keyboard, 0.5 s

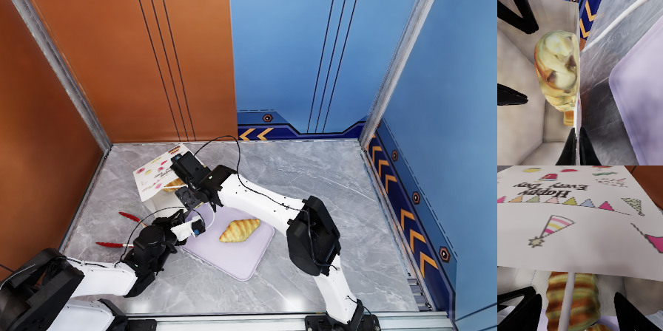R -175 677 496, -34 76 55, 75 -13 65, 73. L -226 743 451, 20 23 95, 35 89 -29, 2. Camera 863, -1 75 66, 100 1 0

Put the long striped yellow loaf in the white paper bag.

R> d41 r31 s47 q1 l1 L> d2 f2 k4 e3 j5 x2
